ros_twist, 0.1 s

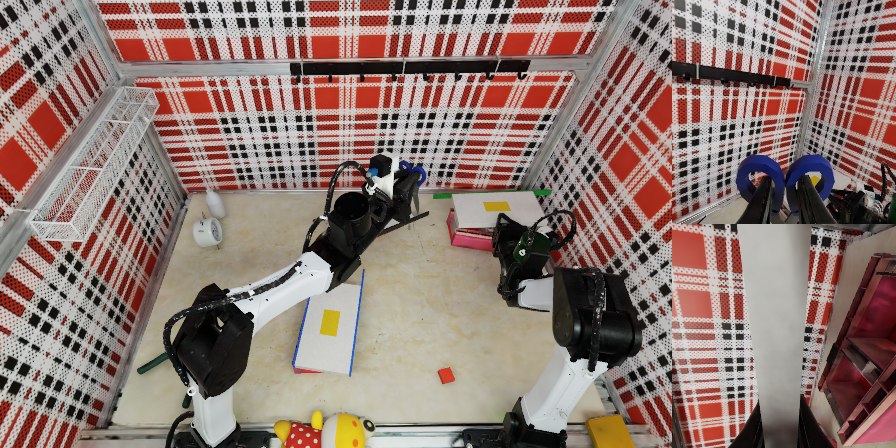R 499 -381 154, 99 -9 -12, -13 -10 -99, 16. L 423 -91 389, 73 -65 20, -68 -72 15, 17. Camera -112 57 890, 63 0 -77, -1 -100 -1

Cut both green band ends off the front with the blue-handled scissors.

right_twist: {linear: {x: -0.003, y: -0.021, z: 0.225}, angular: {x: -0.45, y: 0.01, z: 0.53}}
right_gripper: {position: 0.000}
left_twist: {linear: {x: -0.048, y: -0.100, z: 0.104}, angular: {x: -0.59, y: -0.73, z: -0.11}}
left_gripper: {position: 0.000}
